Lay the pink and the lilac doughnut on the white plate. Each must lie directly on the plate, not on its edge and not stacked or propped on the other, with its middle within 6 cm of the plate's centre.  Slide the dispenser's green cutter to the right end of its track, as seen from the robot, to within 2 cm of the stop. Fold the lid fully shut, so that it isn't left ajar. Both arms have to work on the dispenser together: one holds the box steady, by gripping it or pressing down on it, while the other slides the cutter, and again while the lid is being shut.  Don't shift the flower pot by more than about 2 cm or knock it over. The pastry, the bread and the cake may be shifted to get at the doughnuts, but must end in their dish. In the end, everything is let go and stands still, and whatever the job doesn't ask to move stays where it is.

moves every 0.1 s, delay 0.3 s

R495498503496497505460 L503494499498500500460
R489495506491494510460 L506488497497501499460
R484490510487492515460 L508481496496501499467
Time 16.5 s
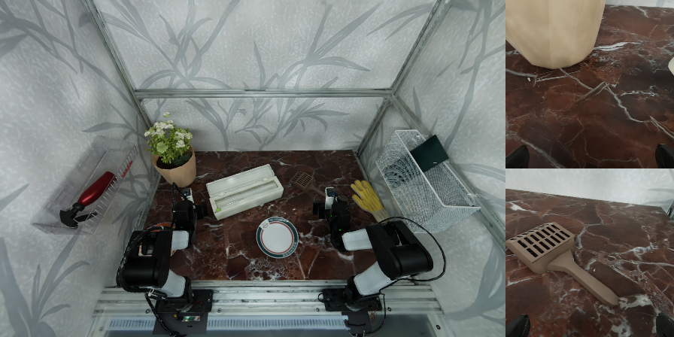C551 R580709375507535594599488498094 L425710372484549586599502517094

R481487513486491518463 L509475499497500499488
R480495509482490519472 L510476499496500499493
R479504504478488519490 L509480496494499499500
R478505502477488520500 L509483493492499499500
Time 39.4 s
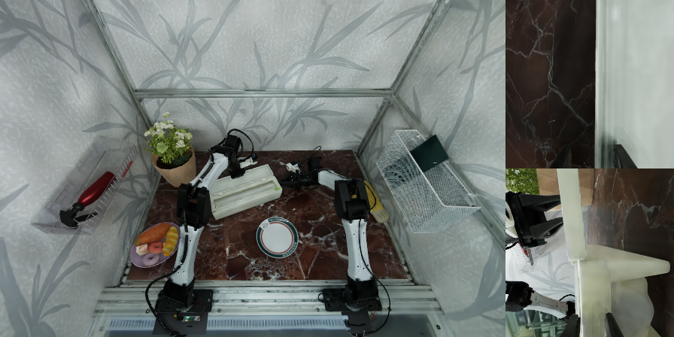C551 R529708396401514495514599500019 L481704412524591533535523409031

R500514498496502495500 L498502497
R501513498496502495500
R500513498496502494500
R500514498495502494500
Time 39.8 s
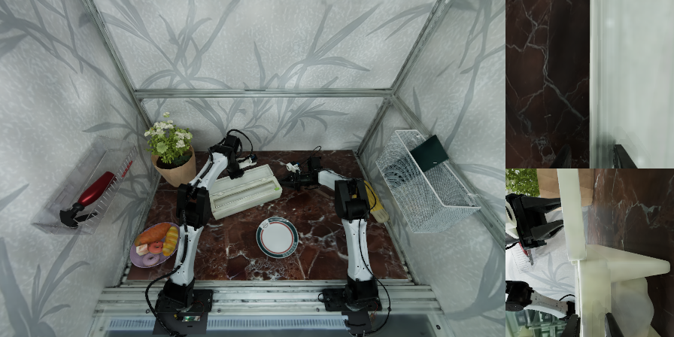C551 R529708396401514495514599500019 L480704411523593530535521409031

R500513498496502495500 L500502501
R501513499496502494500
R501514499496502494500
R501513498496502494500
R501514498496502495500
R500514498496502495500
R500513498496502495500
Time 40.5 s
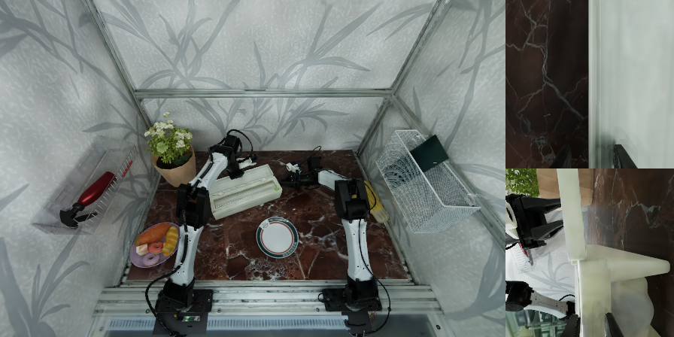C551 R529708396401514495514599500019 L480704410523593530535521409031

R500513498496502495500 L500501501500499500495
R501514499496502495500 L500501501500499500495
R501514498496502495500 L501501501501499500492
R500513498496502495500 L501501502501500500492
R500514498496502495500 L501501502501500500492
R500513498496502495500 L502501502501500499492
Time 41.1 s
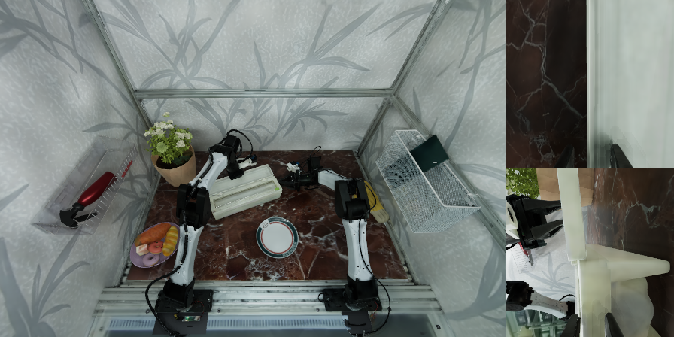C551 R529708396401514495514599500019 L480704410522593529535521409025

R501513498496502495500 L502501502501500499492
R501513498496502495500 L502500502501500499494
R501514499496502495500 L503500502501500499495
R500514498496502494500 L503500502501500499495
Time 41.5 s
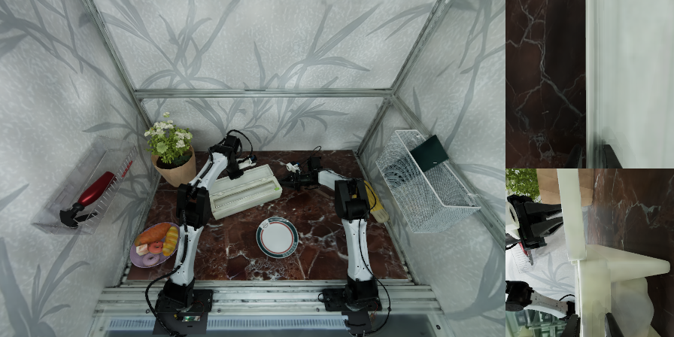C551 R529708396401514495514599500019 L479705410521593529535521409014

R500513498496502495500 L503500502501500499495
R500513498496502495500 L503500500
R501513498496502495500 L502500500
R501514498495502494500 L502500500
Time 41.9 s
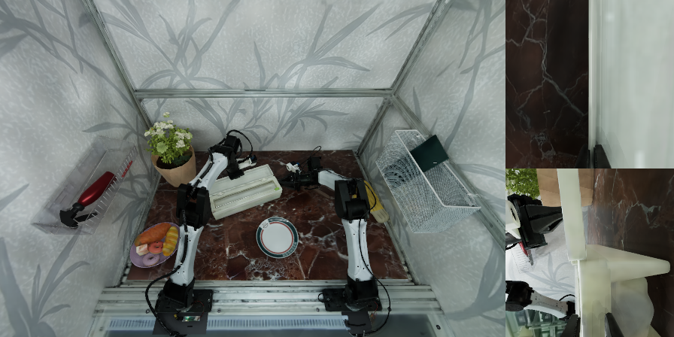C551 R529708396401514495514599500019 L479705410521593530535521409003

R501514498496502495500 L502500500500500499506
R500514498496502495500 L503500500
R500513498496502495500 L502500500
R500514498496502495500 L502500500
R501514498496502494500 L504485497506501501500
R501513498496502494500 L505471494511501504500
R501513498496502494500 L506462489518501507500
R500513498496502494500 L507453486523500509500
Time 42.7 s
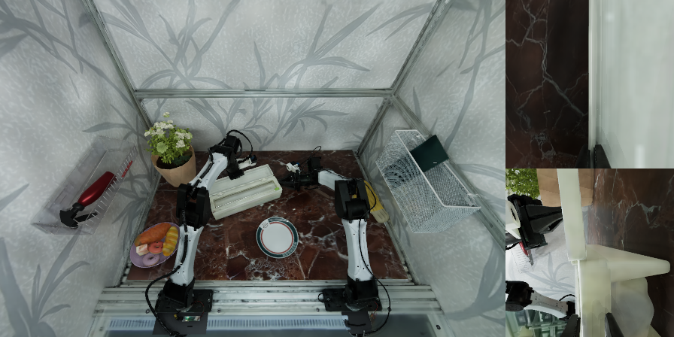C551 R529708396401514495514599500019 L479705410521593530535522409003

R500513499496502494500 L509451483527501510500
R500513500497502494500 L512451484528502510500
R501513501497502494500 L515454485529503510500
R501513502498502494500 L517458485529504510500
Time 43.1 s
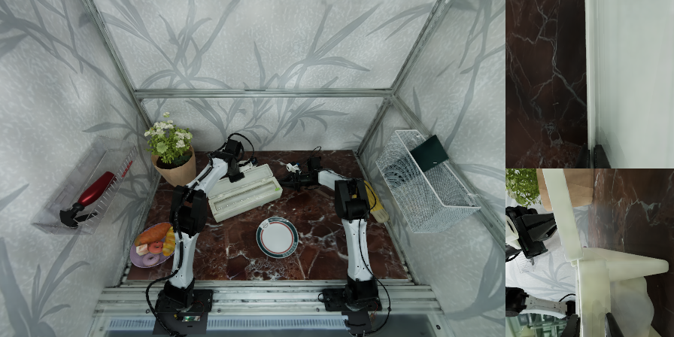C551 R529708396401514495514599499019 L479702408515590541535533413003

R501513502499502494500 L518463484529505510500
R501513502499502494500 L519466482528505510500
R500513502499502494500 L520471481527506510500
R500513503499502494500 L521476479526506511500
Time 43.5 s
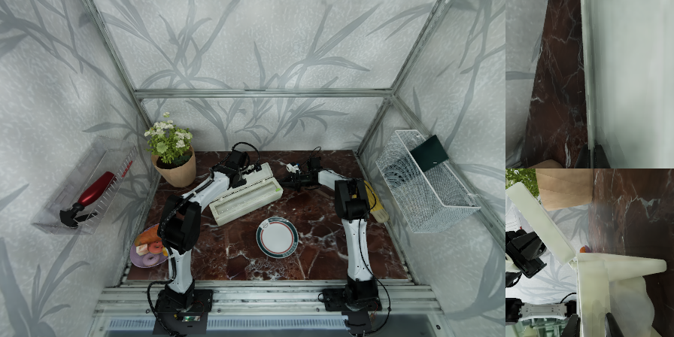C551 R529708395401513494514599497019 L480694401503576565531561427003

R501513503499502495500 L521481478525506511500
R501513503499502495500 L521486477524505512500
R501513503499502495500 L521491476523505513500
R500513503499502495500 L520496476522505513500
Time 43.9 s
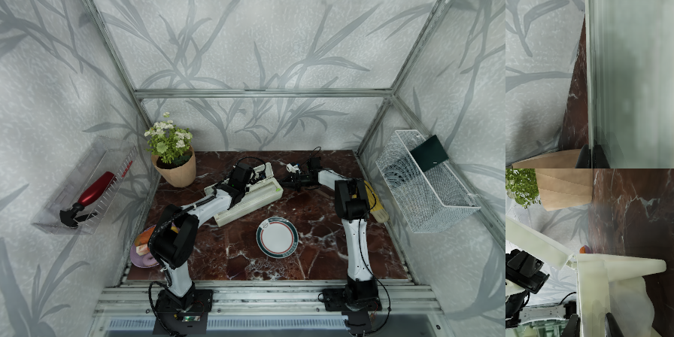C551 R529708395401514494514599497019 L482688396495554584523582448002

R500513503499502495500 L520500477520506512500
R500513503499502495500 L519504480517505511500
R501513503499502494500 L517507484514505510500
R501513502499502494500 L515508488508504508500
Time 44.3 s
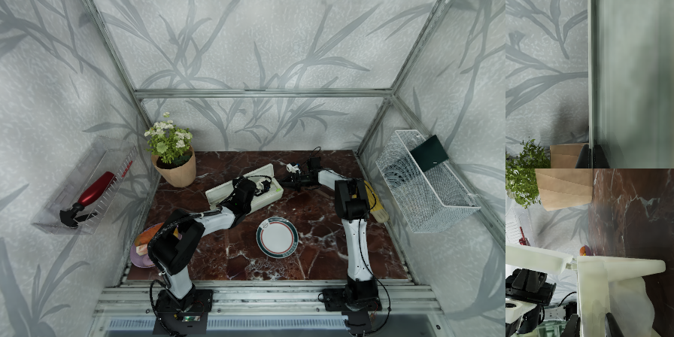C551 R529708395401514494514599497019 L485685389491529595512595472002

R501513503499502494500 L514510489505504507500
R501513503499502495500 L513513489504504506500
R500513503499502495500 L514515488504504507500
R500513503499502495500 L514517488504504507500
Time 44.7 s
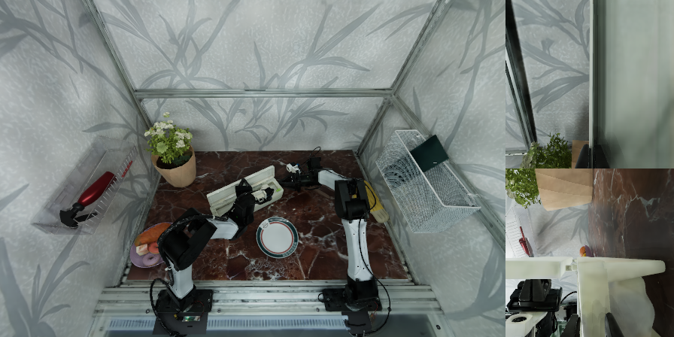C551 R529708395401514494514599497019 L487684386490512599505599488002

R500513503499502494500 L513517488504503506500
R501513503499503494500 L512517490501503505500
R501513503499503495500 L511517493498503504500
R501513503499503495500 L510517495495503504500
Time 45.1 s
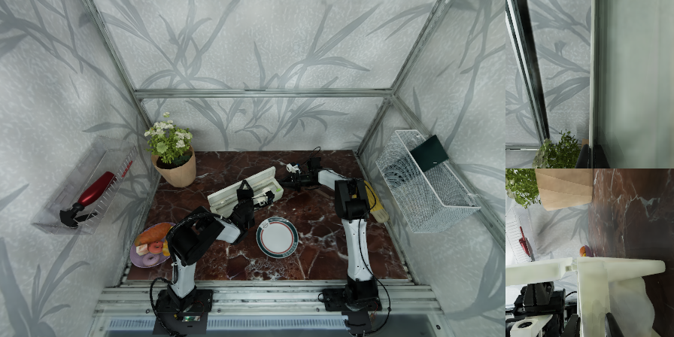C551 R529708395401514494514599497019 L489684383490501599500600499002

R501513502498503494500 L509517495494503504500
R501513502498503493500 L509518496494503504500
R501513502498503493500 L509518496494503504500
R501513502498503493500 L509517496494503503500
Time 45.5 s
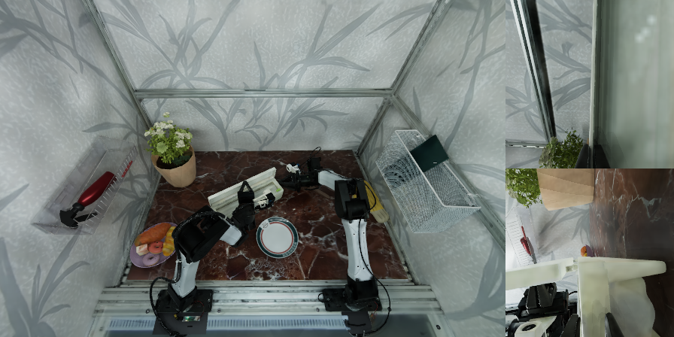C551 R529708395401512494513599497019 L489684382490497599499600503003

R501513503499503493500 L508517497494503503500
R501513503499503493500 L508517497494503503500
R501513503499503493500 L508516497494503503500
R501513503499503493500 L508517497494503503500
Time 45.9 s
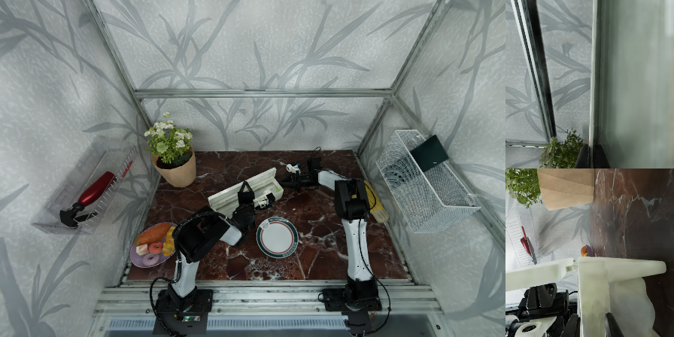C551 R529708395401512494513599497019 L489684382490497599499600503003

R501513503499503493500 L508517497494503503500
R501513503499503493500 L508516498494503503500
R501513503499503493500 L508517498494503503500
R501513503499503493500 L508516498494503503500
R501513503499503493500 L508516498494503503500
R501513503499503493500 L508517498494503503522
R501513503499503493500 L508516498494503503522
R501513503499503493500 L506513499496502504513
R501513503499503493500 L503505502498501503500
R501513503499503493500 L502505503498501503500
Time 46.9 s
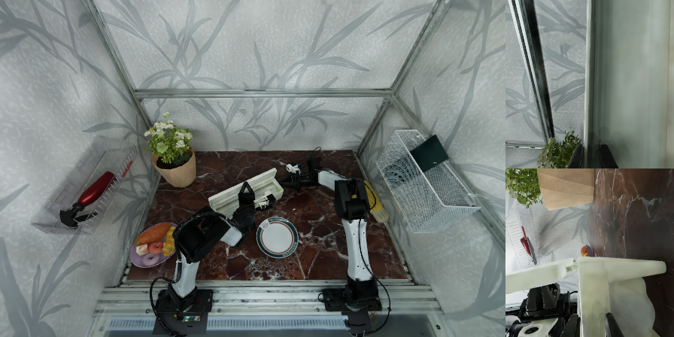C551 R529708395401512494513599497019 L490685381491498600499600502011

R501513503499503493500 L502505503498501503500
R501513503499503493500 L504510499494501502500
R501513503499503493500 L505515495489501500500
R501513503499503493500 L506523492483501498500
R501513503499503493500 L506531490478502497500
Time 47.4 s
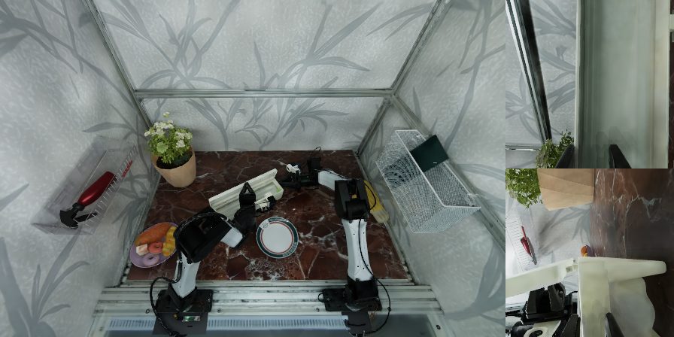C551 R529708395401512494513599497019 L491687380492500600499600500025

R501513503499503493500 L504537491475501496500
R501513503499503493500 L502543492473501497500
R501513503499503493500 L503544488474502500500
R501513503499503493500 L504546483475503503500
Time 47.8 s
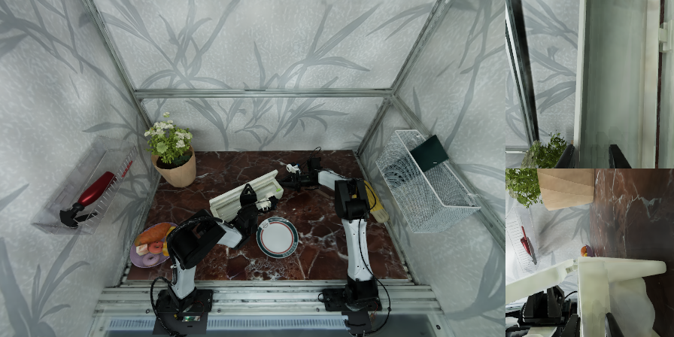C551 R529708395401512494513599497019 L492687379493507599506600493025

R501513503499503493500 L506545476476504505500
R501513503499503493500 L506543474478504507500
R501513503499503493500 L502541478481504508500
R501513503499503493500 L500528478480503506500
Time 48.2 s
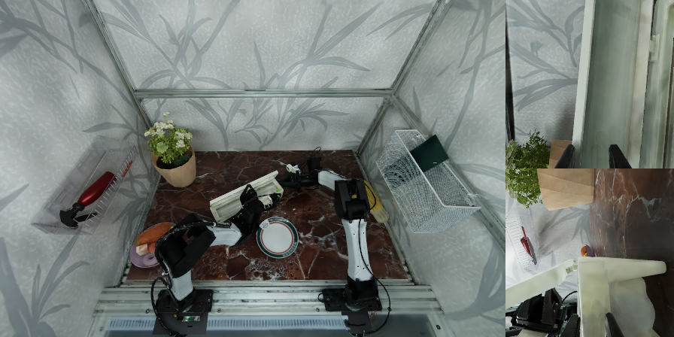C551 R529708395401512494513599497019 L494687378494520598518597482025

R501513502498503493500 L497505480481499500500
R501513502498503493500 L496483490491496494500
R501513502498502493500 L502462501501495489500
R501513502498502493500 L507457509508496487500
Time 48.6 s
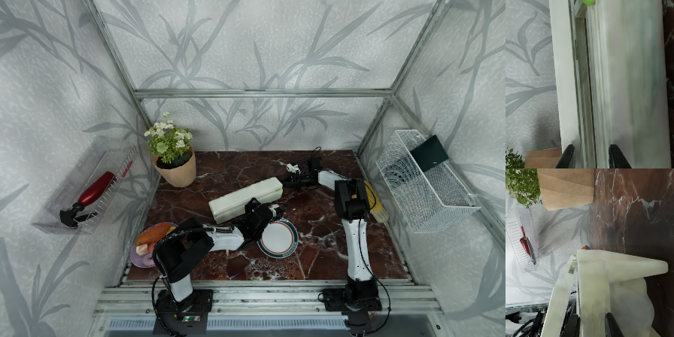C551 R529708396401513494513599498019 L498703367498545589506589455025

R501513502498503493500 L509459512510497487500
R501513502499503494500 L510457514512497487500
R501513502499503494500 L512455515513498486500
R501513502498503494500 L511457515512498487500
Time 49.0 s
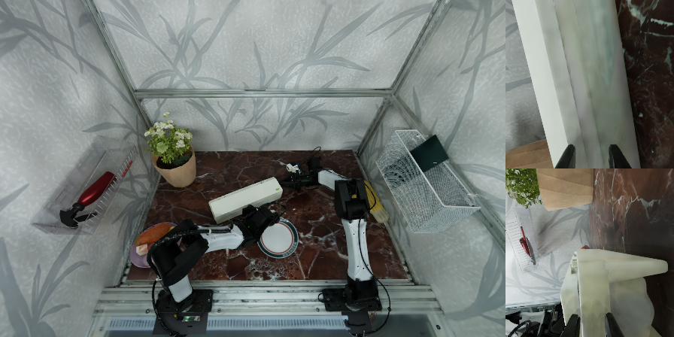C551 R529708396401513494513599497019 L495706363493556583503583444025

R501513502498503493500 L508466513511498489500
R501513501498503493500 L505480509508498493500
R501513501498503493500 L502491505505498496500
R501513502498503493500 L500496503502499499500
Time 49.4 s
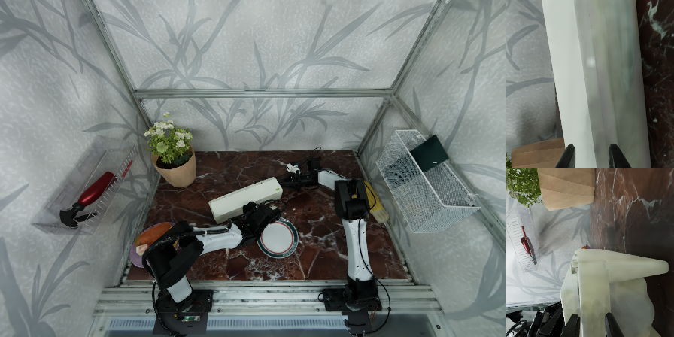C551 R529708396401512494512599498019 L497699364497552585509585448025

R501513502498503493500 L499499502
R501513502498503493500
R501513502499503493500
R501513502499503493500
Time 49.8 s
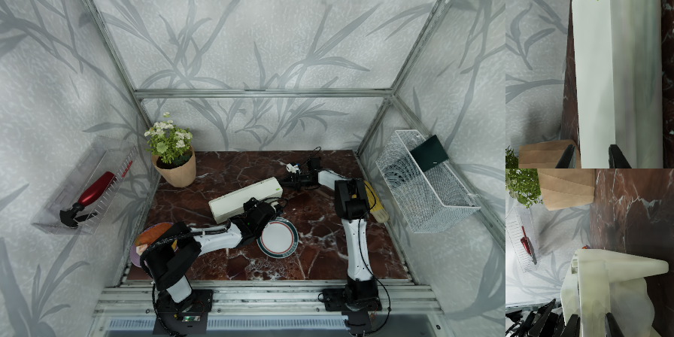C551 R529708396401512494512599497019 L498695366498548588514587453025

R501513502499503493500
R501513502498503493500
R501513501498503493500
R501513502498503493500
R501513502499503493500
R501513502499503493500
R502508502499503493540 L488501493496495498540
R503504502498503493540 L476501485492490496540
R503496501498502495540 L464500479489485494527
R503490500498501497536 L456498475488482493505
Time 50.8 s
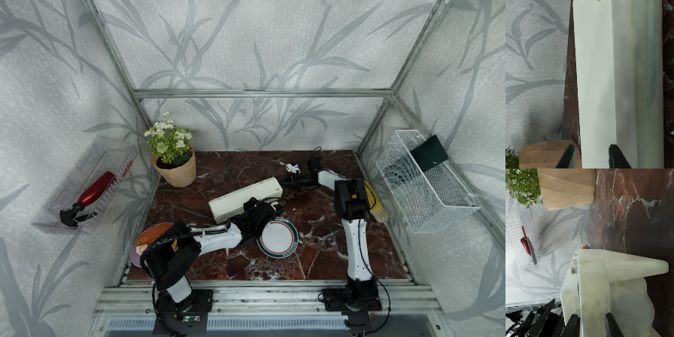C551 R529708396401513494513599498028 L498695366498548588514587453034

R504488500498501498526 L462501480489484495500
R508483499497501500509 L459506480488484496500
R513477498 L456508478487483496500
R514475498498500503500 L459507479488485496500
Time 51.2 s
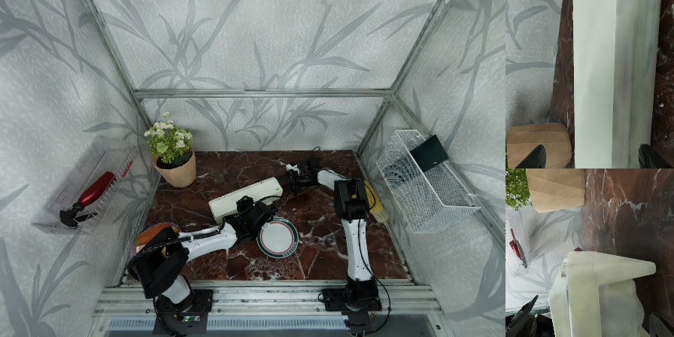C551 R529710396402518495518598498084 L492694362493554584523583448069

R519470499499500504500 L458507478488486495500
R520465500502500506500 L457509477487486494500
R517461499503499507500 L457511477486487495500
R516457498504499508500 L455514475485487495500
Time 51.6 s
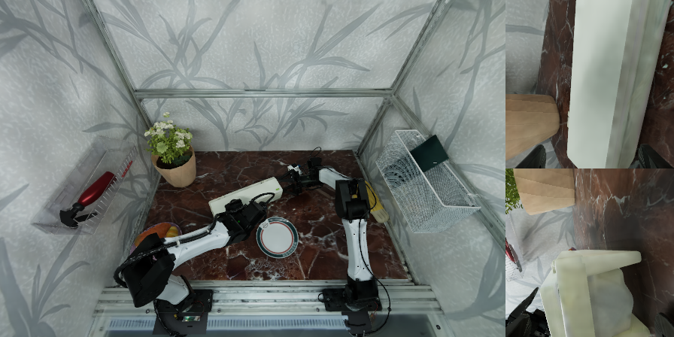C551 R532711395403525496525597494092 L479694357482563576536576446069

R515453499506499509500 L453518474484487496500
R514451499506499510500 L452520473484487496500
R509454501507499510500 L452521471483488496500
R504459502506500510500 L453520470483488495500
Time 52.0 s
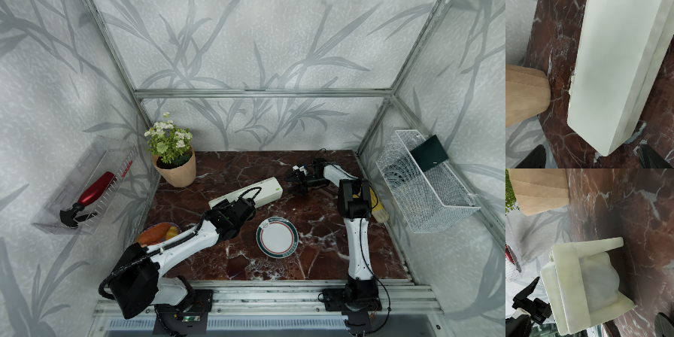C551 R539711394404528495528596491092 L467692353477570568548569446069

R499462502506501510500 L455520470483489495500
R497463504506501510500 L456520470483489495500
R497463506506502510500 L457520469483489495500
R497463507507502510500 L459520470483490495500
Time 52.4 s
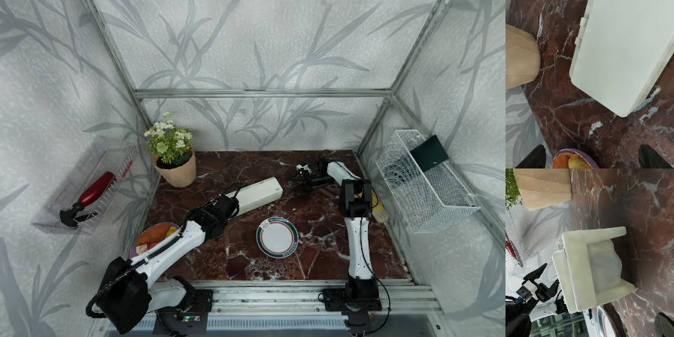C551 R542708393404527493528596491092 L452694349472577557560560448069

R497464508507502510500 L460520469482491495500
R497465507507502509500 L461520469482492494500
R497466507507502508500 L463519469482492494500
R498471506506501507500 L465518469483493493500
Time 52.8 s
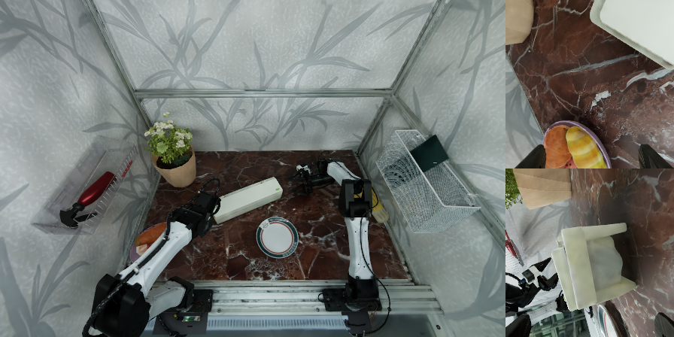C551 R542708393404527493527596491092 L437695344468584544572552453069

R499482504503501505500 L466517470483493493500
R499495501500500503500 L468515472484493492500
R500505498497500501500 L468513474484493492500
R500506498 L469511477485494491500
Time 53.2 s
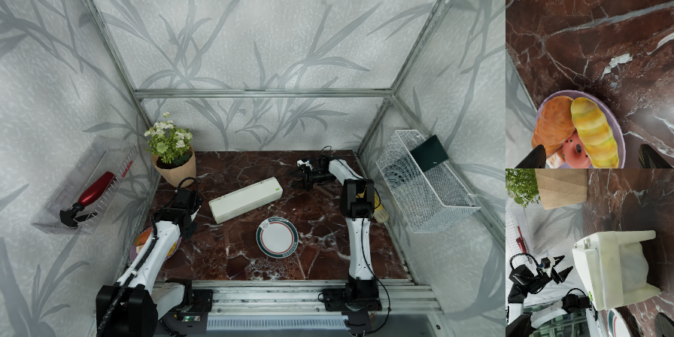C551 R542699395402521496521598497092 L422698338467590529580543458069

R500507498 L472509479487494491500
R500507498 L484508483490497492500
R500507499 L489508485491499492500
R500507499 L492507486492499493500
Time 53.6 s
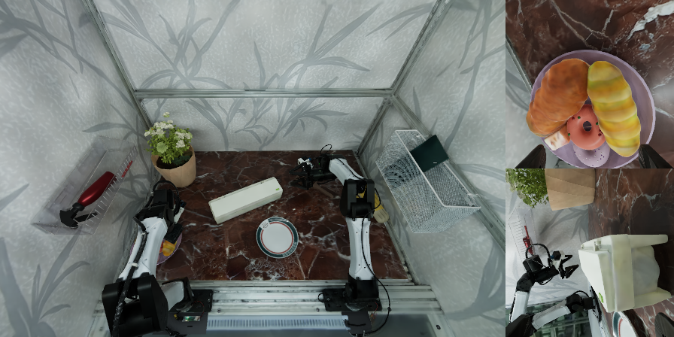C551 R541697395402519496519598497092 L408700332469594514587534465069

R500507499 L490507487492497493500
R500507499 L492506488493498493500
R500507499 L495506489493498493500
R500507499 L498506489494499494500
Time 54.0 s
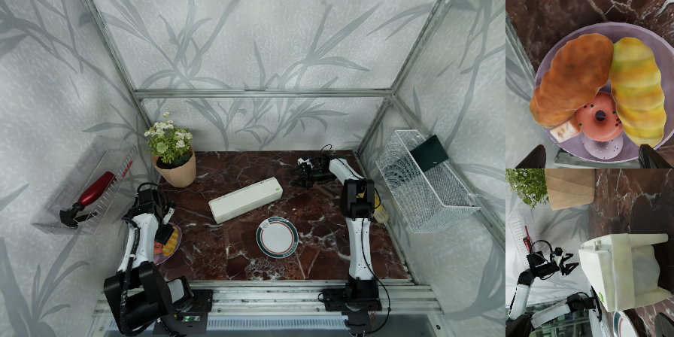C551 R541697395402519496519598497092 L401701330471596508590530468069

R500506500 L500506490494499494500
R500505500 L500506490495499494500
R501504500 L499506490495498494500
R500502500 L500506490495498494500
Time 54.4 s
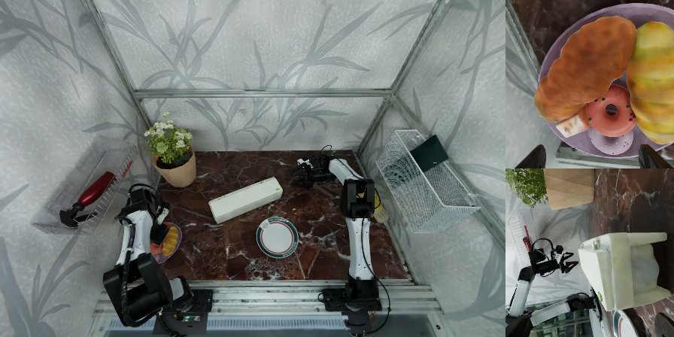C551 R541698394402519496519598496092 L396702328473596503592527471069

L503505491496499494500
L506505492496500494500
L507504493497500495500
L508505493497500495500
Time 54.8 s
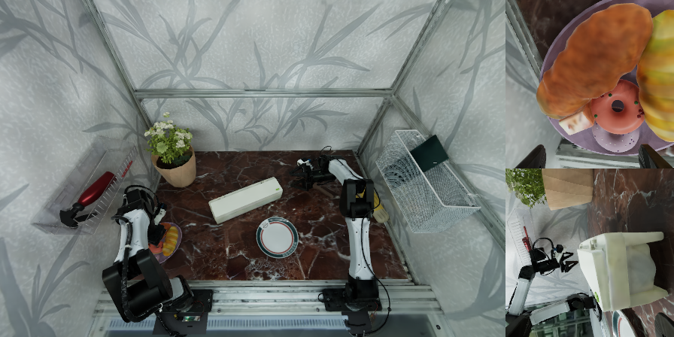C551 R541699394402519495519598496092 L394702327474596500593525473069

L508505494497500495500
L508505494497500495500
L507504494497500495500
L505503495498500496500
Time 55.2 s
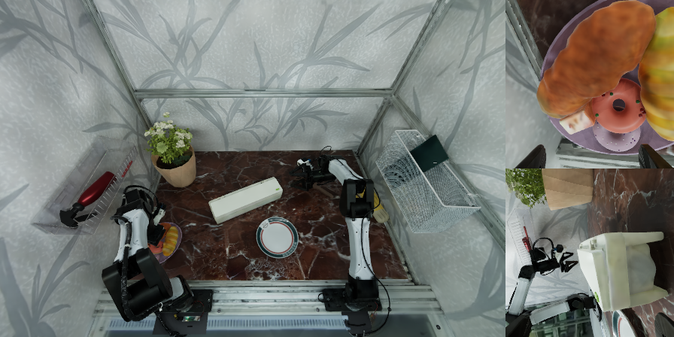C551 R541699394402519495519598496092 L394702326474597500593525473069

L503502497
hold
hold
hold
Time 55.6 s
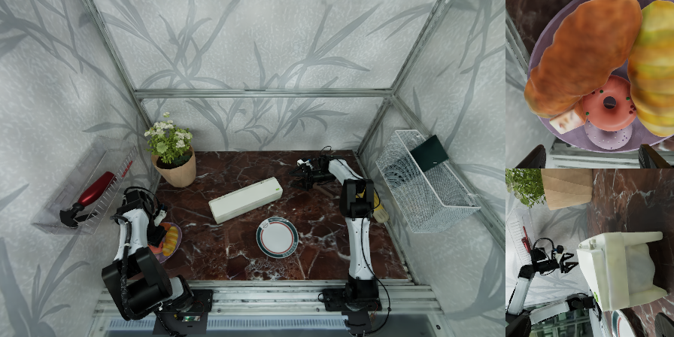C551 R541699394402519495519598496092 L395703325478597498594521472069

hold
L501514498
L503526496
L503528495
L502528497
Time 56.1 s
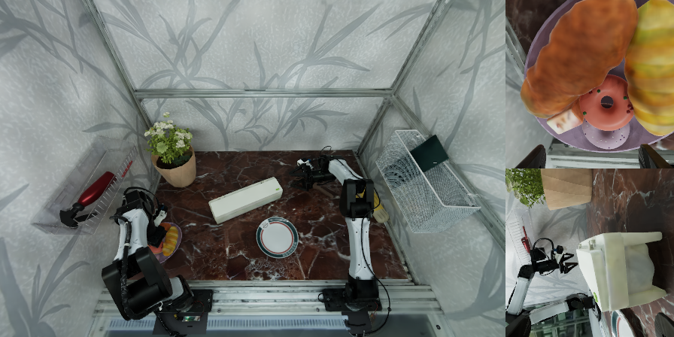C551 R541699394402519495519598496092 L396703325479598497594520472069

L499524502
L499520502
L499519501
L499517502
